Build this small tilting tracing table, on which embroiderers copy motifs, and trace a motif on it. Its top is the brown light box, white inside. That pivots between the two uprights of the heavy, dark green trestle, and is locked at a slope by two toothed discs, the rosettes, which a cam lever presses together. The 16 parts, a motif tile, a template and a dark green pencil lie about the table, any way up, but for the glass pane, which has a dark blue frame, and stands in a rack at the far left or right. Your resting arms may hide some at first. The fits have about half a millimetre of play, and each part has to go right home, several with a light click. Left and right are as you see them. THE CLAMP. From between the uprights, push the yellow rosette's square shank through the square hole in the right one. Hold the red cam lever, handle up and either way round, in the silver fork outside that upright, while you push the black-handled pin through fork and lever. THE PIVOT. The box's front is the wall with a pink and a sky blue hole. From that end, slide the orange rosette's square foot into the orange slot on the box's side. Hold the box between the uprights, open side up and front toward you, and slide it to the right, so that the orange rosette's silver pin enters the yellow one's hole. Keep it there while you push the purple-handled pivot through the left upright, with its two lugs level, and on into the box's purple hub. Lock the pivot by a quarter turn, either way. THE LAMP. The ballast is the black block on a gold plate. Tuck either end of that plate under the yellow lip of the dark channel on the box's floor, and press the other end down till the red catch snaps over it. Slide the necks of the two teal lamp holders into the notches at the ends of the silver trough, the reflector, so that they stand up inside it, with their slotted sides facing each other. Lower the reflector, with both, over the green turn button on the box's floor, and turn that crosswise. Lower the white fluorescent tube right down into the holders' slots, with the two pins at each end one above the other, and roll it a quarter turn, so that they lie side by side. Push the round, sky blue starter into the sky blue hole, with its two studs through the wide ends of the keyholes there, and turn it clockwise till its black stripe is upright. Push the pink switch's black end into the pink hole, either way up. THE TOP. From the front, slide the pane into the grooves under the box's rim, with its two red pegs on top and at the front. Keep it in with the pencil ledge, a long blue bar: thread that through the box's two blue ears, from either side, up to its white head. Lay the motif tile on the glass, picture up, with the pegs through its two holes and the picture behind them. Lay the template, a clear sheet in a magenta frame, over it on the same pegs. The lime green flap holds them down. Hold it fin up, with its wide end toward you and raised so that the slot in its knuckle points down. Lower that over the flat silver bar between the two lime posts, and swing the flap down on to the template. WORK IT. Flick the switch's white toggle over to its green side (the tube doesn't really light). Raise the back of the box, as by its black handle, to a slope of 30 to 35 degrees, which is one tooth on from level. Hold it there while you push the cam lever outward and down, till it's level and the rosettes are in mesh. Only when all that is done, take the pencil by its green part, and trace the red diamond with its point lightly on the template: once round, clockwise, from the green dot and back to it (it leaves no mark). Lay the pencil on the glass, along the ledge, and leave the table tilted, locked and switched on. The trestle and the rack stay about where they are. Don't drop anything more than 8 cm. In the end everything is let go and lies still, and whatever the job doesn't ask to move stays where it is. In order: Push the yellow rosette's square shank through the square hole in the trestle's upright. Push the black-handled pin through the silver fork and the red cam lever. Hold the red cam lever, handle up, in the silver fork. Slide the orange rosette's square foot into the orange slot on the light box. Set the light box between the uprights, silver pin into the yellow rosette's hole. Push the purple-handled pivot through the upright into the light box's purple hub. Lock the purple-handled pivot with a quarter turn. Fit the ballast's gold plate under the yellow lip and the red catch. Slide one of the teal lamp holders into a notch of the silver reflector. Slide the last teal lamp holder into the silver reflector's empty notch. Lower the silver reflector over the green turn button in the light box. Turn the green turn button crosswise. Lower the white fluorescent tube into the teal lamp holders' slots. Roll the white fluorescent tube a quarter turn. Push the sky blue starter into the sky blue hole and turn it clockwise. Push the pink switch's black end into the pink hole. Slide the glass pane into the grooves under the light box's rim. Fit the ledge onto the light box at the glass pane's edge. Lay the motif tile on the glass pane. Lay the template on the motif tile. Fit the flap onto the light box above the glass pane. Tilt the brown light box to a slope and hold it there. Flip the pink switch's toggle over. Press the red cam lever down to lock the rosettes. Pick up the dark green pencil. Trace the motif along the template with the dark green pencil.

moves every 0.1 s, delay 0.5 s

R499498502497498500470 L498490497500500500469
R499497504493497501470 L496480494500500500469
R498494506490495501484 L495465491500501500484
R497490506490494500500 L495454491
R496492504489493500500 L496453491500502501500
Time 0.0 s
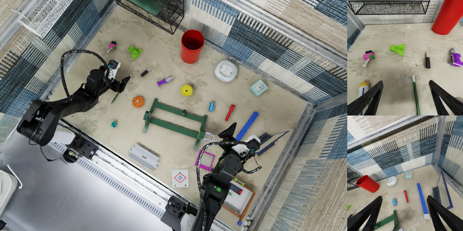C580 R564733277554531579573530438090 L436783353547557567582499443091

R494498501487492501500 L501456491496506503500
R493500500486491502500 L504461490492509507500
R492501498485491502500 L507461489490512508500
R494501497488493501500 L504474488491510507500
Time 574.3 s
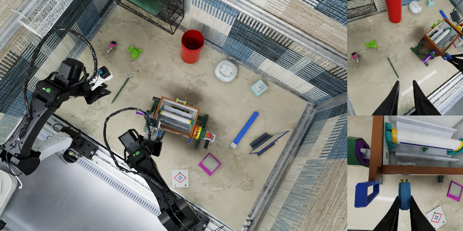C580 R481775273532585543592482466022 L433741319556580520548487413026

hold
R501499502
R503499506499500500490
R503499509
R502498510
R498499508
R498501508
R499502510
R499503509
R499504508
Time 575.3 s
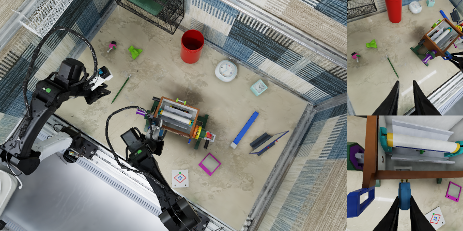C580 R483775275533584542592482464022 L433741319556580520548487413026

R500504511
R500504511
R500504511
R500505511
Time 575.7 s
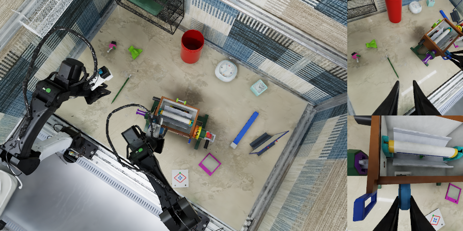C580 R483774277532584543592482465022 L433741319556580520548487413026

R500505511
R500504510
R499502511502502501490
R499502510502502501490
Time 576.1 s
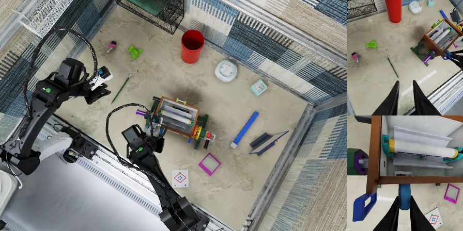C580 R483774277532585542592481467022 L433741319556580520548487413026

R499502510503502501490
R499502510503502502490
R499502510503502502490
R499502510503502502490
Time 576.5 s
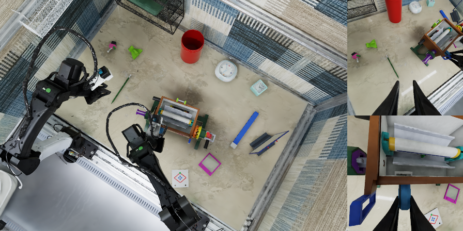C580 R484774277532586540592481467022 L433741319556580520548487413026

R499502510503502502490
R499502510503502502490
R499502510503502502490
R499502510503502502490
R499502510503502502490
R500502510503502502490
R499502510503502502490
R499502510503502502490
R500501507502501501490
R500501504501501501490
R500501504
R500501502
R500500500500500500490
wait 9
R499500499501502501490
R497501497501503503490
R496501497501502503490
R496502497
R496502497
R496502498
R497502498
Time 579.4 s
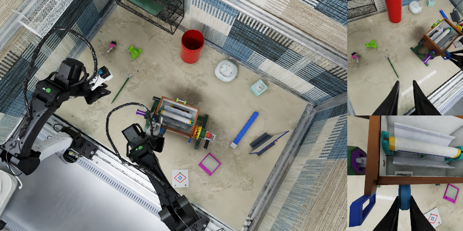C580 R483774277532586540592481467022 L433741319556580520548487413026

R496502498
R497502498
R497502498
R497502498
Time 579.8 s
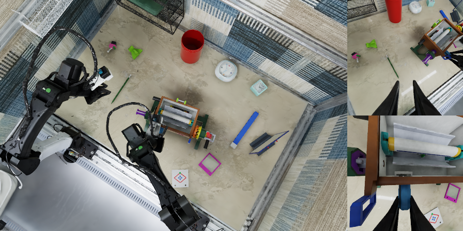C580 R483774277532586540592481466022 L433741319556580520548487413026

R497502498
R497501497
R499501495
R500501495
R501501495
R501501495
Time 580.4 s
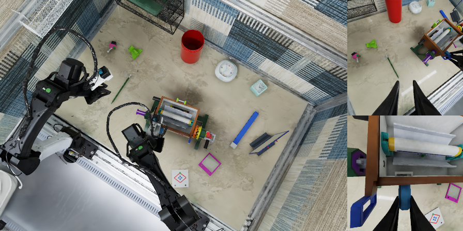C580 R483775277531586540592483465022 L433741319556580520548487413026

R501500496
R501500497
R501499498
R500499498
hold
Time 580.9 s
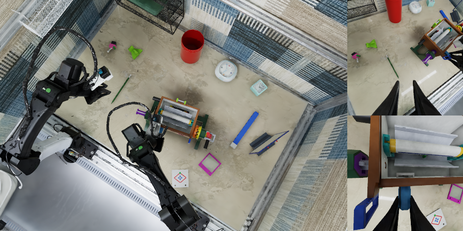C580 R483775277531586541592484464022 L433741319556580520548487413026

hold
hold
hold
hold
hold
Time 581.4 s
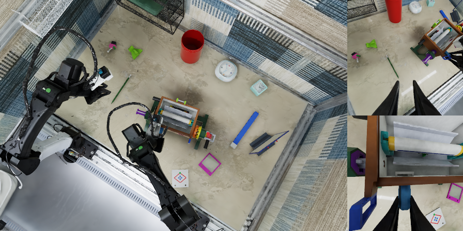C580 R483775277531586540592483465022 L433741319556580520548487413026

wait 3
R499499500500499499490
R499499501
R499499502
R500499503
R500499504
R500499505
R500499506
R501499505
R500499506
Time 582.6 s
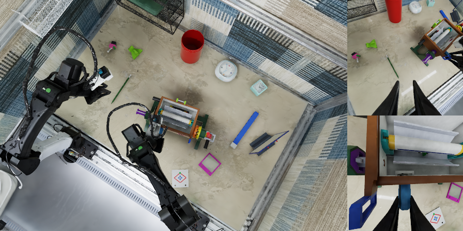C580 R483775276531586539592483465022 L433741319556580520548487413026

R500499506
R500499506
R500500505
R500502504
R500503503
R500502502
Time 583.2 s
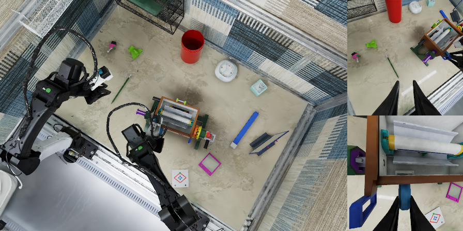C580 R483775276531586539592483465022 L433741319556580520548487413026

R500502502
R500502502
hold
hold
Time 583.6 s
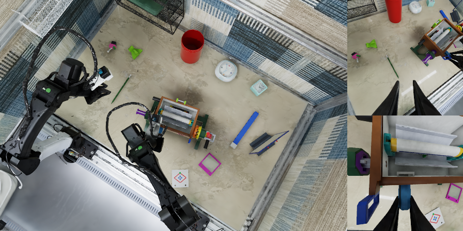C580 R482774277531586540592483466022 L433741319556580520548487413026

hold
hold
hold
hold
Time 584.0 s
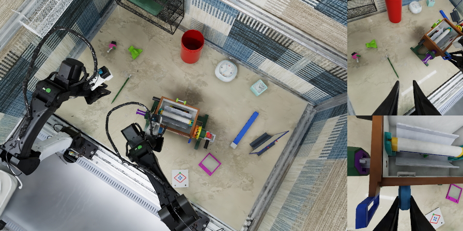C580 R482775277531586539592482466022 L433741319556580520548487413026

hold
R501500501
R502499501
R503499502
R503499502
R502500502
R502500503
R502499502
R501500502
R501499502
R502499502
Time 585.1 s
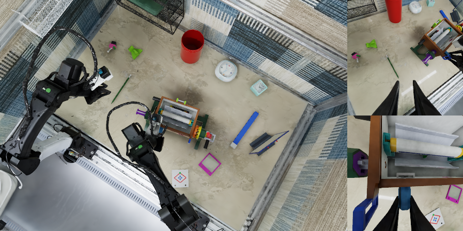C580 R483775277531586539592482466022 L433741319556580520548487413026

R501500502
R501500502
hold
hold
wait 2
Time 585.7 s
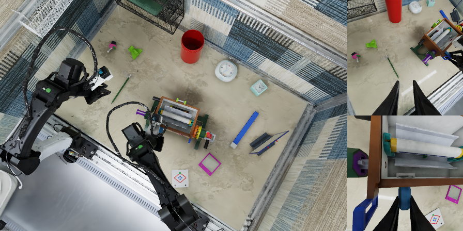C580 R483775278531586540592482467022 L433741319556580520548487413026

R499500497
R499500496
R499500497
R499500497
R500500497
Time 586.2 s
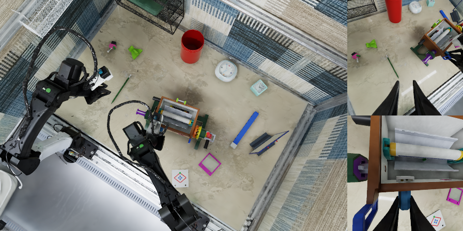C580 R483775279531586540592483465022 L433741319556580520548487413026

R500500497
hold
R501500499
R501500500
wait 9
R498500502501500503490
R496500504502500506490
R496500504503500508490
R496500503504500510490
R496500503505500513490
R496500503505499514490
R496499503505499514490
R496499503505499513490
R495499503505499513490
R495499503505499513490
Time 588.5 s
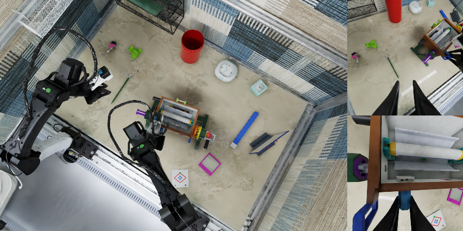C580 R483775279529587541593485465022 L433741319556580520548487413026

R495499503505499513490
R495499503505499513490
R495499503505499513490
R495498503506499514490
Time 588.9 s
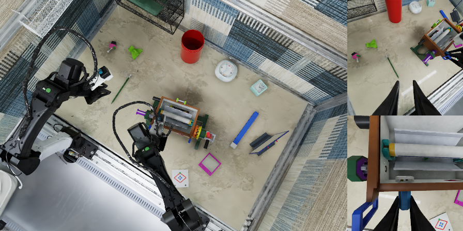C580 R483775279520588544594496465022 L433741319556580520548487413026

R495498503506499514490
R495498504506498513490
R495498503506498513490
R495498504506498513490
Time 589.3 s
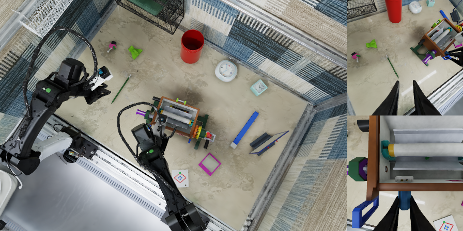C580 R483775279514588546593504465022 L433741319556580520548487413026

R495498504506498513490
R495498504506498513490
R495498503506499513490
R495497504506499513490
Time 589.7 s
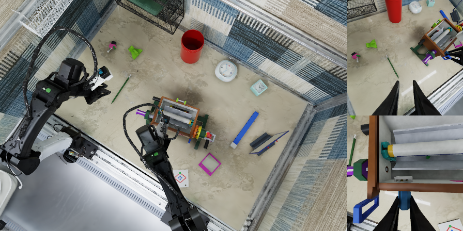C580 R483775279506587548593513465022 L433741319556580520548487413026

R495497504506499513490
R495497504506499514490
R495497504506499514490
R495497504506499514490
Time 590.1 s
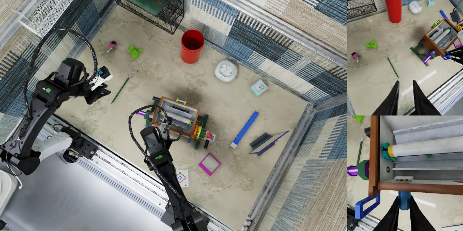C580 R482775279497586551591523466022 L433741319556580520548487413026

R495496504506499514490
R495496504507499515490
R495496504507500515490
R495496504507500515490
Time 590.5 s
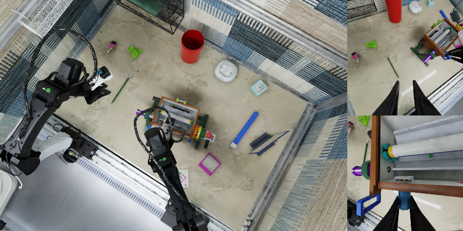C580 R482775279490584554589531467021 L433741319556580520548487413026

R495496504506500514490
R495495504506500514490
R495495504507499514490
R495495504507499514490
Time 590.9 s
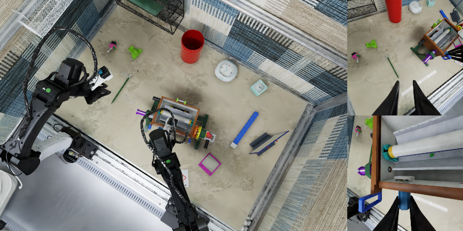C580 R482774279484581556587539469022 L433741319556580520548487413026

R495495504507499513490
R495495504507499513490
R495494504507499513490
R495494504508499514490
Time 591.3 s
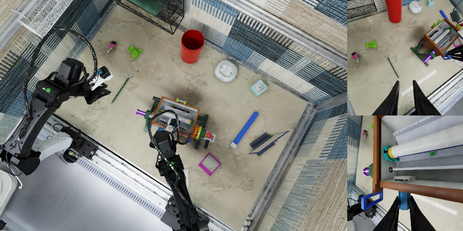C580 R482774279475578558582549469021 L433741319556580520548487413026

R495494504508499514490
R494494504508499513490
R495494504507499513490
R495494503507499513490
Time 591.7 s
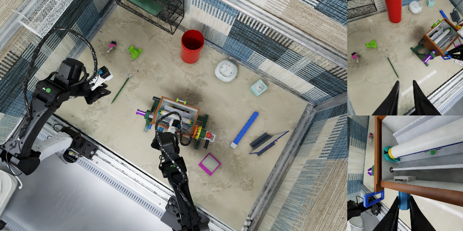C580 R482774279469573560577557471022 L433741319556580520548487413026

R496496502507499512490
R498498501506499510490
R498498501505499508490
R498498501504499506490
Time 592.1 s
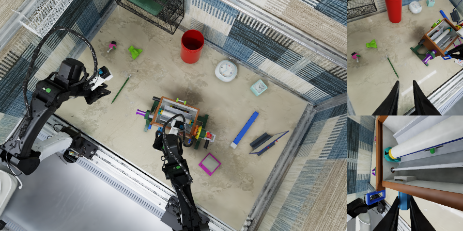C580 R482774280463568563571564472022 L433741319556580520548487413026

R498498501503500505490
R498498501503500504490
R498498501503500504490
R498498501503499504490
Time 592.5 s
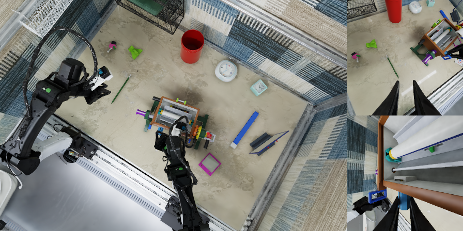C580 R482774280458564565566570474021 L433741319556580520548487413026

R498498501503499503490
R498498501503499503490
R498498501503499503490
R498498501503499503490
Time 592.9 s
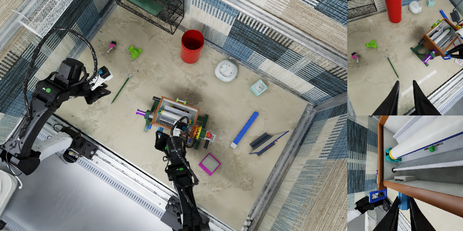C580 R482774280457563565566571474022 L433741319556580520548487413026

R498498501503499502490
R498498501503499502490
R498498501503500502490
R498498501503500502490
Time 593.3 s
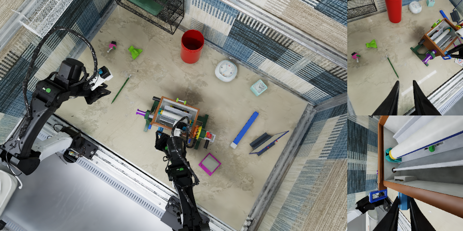C580 R482774280457563565565572474022 L433741319556580520548487413026

R498498501503499502490
R498498501502499502490
R498498501502499502490
R498498501
R499498500501500501514
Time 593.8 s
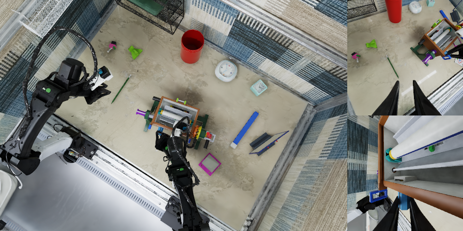C580 R482774280456562565564572474022 L433741319556580520548487413026

R500499500500500499512
R500499500500500499510
R500499500
R500499499
hold
R504494493 L500505511501497500524
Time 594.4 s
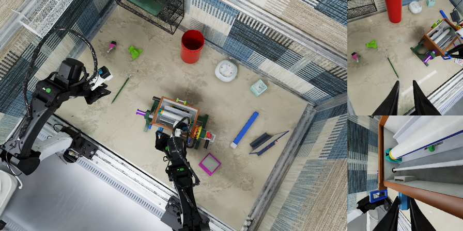C580 R482774280456562565564572474027 L433741319556580520548487413026

R507488487 L500510522502493500524
R514478483 L499517534503489501513
R518470481500498498500 L497522543503485501500
R515474483499497497500 L496518542504485501500
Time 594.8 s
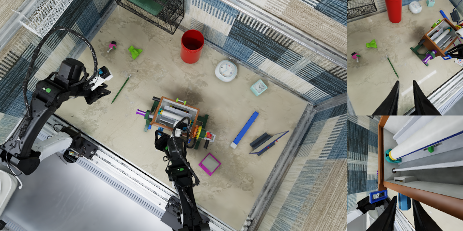C580 R482774280456562565564572474033 L433741319556580520548487413026

R514469490498494495500 L495516543505484501500
R514464496499492493500 L494516544506484500500
R518458500499492492500 L493519547506482500500
R511469497499492494500 L494515537505486500500
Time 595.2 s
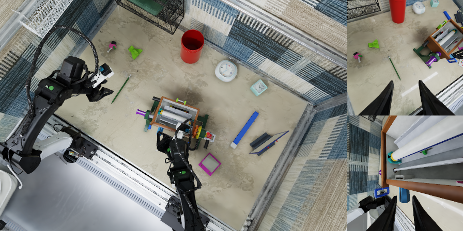C580 R485770277458562567564572473033 L433744324555580523552488416049

R510473494498491494500 L493514537505486500500
R511475493496490493500 L491514539506485500500
R516467497496490492500 L488519544506482500500
R510471497498491494500 L490516534505486500500
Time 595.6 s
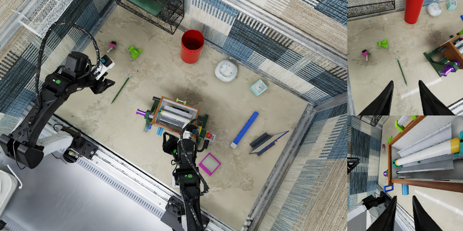C580 R492761277462564566568568473033 L432750335550581532563491423049

R510474493498491494500 L488515535505486500500
R512476488496490494500 L487514537507485499500
R519468490496490493500 L484520542507482499500
R512472492498491495500 L487517532505486500500
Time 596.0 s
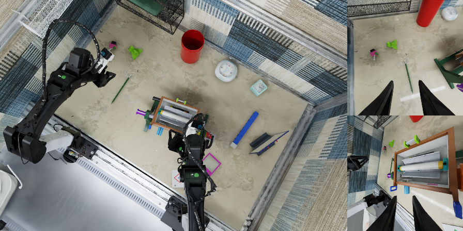C580 R500749279464568565574562476033 L430756346544580541574493433049

R511476485498490494500 L487516533506485499500
R514480479497489493500 L485515536507485499500
R521473478498489492500 L482522540507482499500
R514478483499491494500 L484518532505486499500
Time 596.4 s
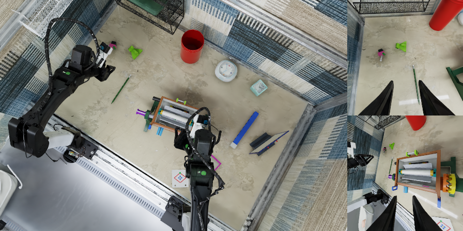C580 R505741279466570563579557478033 L428761354540578548581495441049

R513484477499490492500 L485518531506486499500
R516491471499490491500 L485517534507486499500
R523489468500490488500 L483524538507484499500
R525494466501491486500 L485531538506486499500
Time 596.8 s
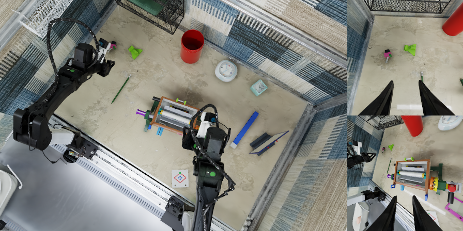C580 R513733278469573561584551482033 L425767362534577555587496451049

R520499465502491484500 L489531538506489499500
R518504464503491483500 L493529537506491499500
R516514466502493484500 L494515529506493499500
R513520471501493485500 L495500522507494499500
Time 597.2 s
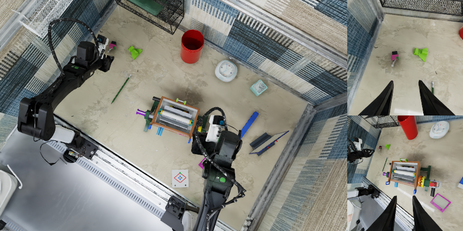C580 R522728273475576560590542485033 L422774371527575560592497462049

R510521478500494487500 L496487519508495499500
R509515485501494489500 L496486516507496499500
R507507491503496491500 L496489513506497499500
R504506494503496493500 L496491511505497500500
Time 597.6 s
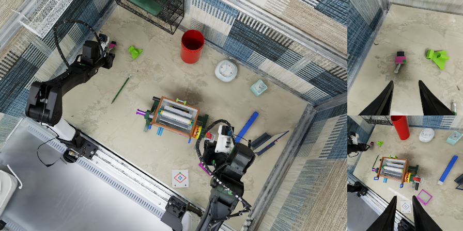C580 R532730263485578560596526489033 L419790379522576561595497470049

R501506495503497495500 L496492509504497500500
R500506496502497497500 L497495507502498500500
R499505496502498498500 L498498503
R499505497502498498500
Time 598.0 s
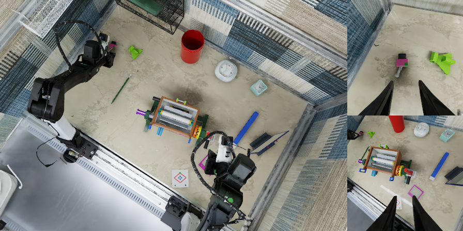C580 R536737257492581558598516492033 L419788381521574564596497471049

R498505496502498498500 L500503499
R498504496502498498500 L500503498
R498502497502498498500 L500503498
R498499498502499499500 L500503498
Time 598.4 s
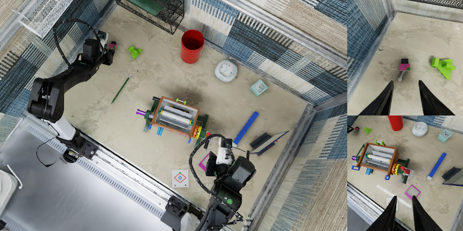C580 R538741256493581559599513493033 L418786384520571568596498473049

R497497498 L500503498
R497496498 L500503498
R496497497 L500503498
R496497497 L500503498
